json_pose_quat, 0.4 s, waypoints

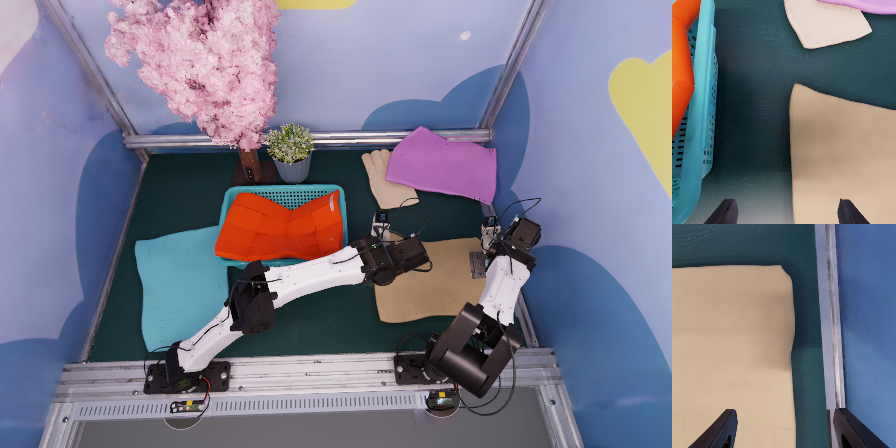R 229 -467 117, 40 -24 -88, -7 -97 23, 64. L 266 -168 139, 67 -6 -74, -9 -100 -1, 64. Camera -189 -40 984, 54 -3 -84, -4 -100 1
{"right": {"position": [0.229, -0.467, 0.117], "rotation": [0.121, 0.970, -0.008, 0.209], "gripper": 0.064}, "left": {"position": [0.266, -0.168, 0.139], "rotation": [0.013, 0.931, -0.044, 0.362], "gripper": 0.064}}

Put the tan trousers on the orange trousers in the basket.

{"right": {"position": [0.242, -0.479, 0.062], "rotation": [0.129, 0.961, 0.005, 0.243], "gripper": 0.065}, "left": {"position": [0.268, -0.178, 0.061], "rotation": [0.006, 0.925, -0.033, 0.377], "gripper": 0.065}}
